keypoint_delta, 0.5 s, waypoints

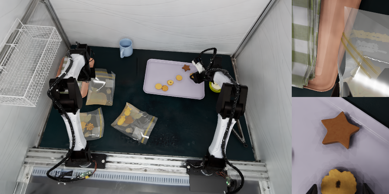R 332 939 654, -36 77 53, 85 3 53, 52. L -327 887 571, -16 99 5, 97 15 20, 4. Camera 961, 2 88 47, 100 -2 0

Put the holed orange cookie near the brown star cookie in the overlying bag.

R497503504510501507497499497 L501505499497500498506501500
